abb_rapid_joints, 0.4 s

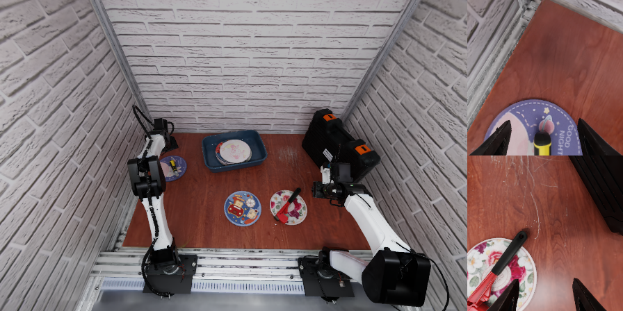R joints -3 65 47 -41 0 1, 287 -323 136, 50 -5 -87, -8 -100 1, 55. L joints 11 130 111 -40 -8 -15, 550 438 95, 47 23 -85, 47 -88 2, 70. Camera -127 59 886, 63 1 -78, 2 -100 1
T_ROB_R: MoveAbsJ [-3.2,65.2,47.3,-41.0,0.5,0.9], vmax, fine, tool0;
T_ROB_R: g_MoveTo 55.0;
T_ROB_L: MoveAbsJ [11.2,130.3,111.4,-40.4,-8.0,-15.0], vmax, fine, tool0;
T_ROB_L: g_MoveTo 69.9;

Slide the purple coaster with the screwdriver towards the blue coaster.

T_ROB_R: g_MoveTo 54.5;
T_ROB_L: MoveAbsJ [13.8,138.7,110.1,-27.5,-5.7,-8.3], vmax, fine, tool0;
T_ROB_L: g_MoveTo 70.3;
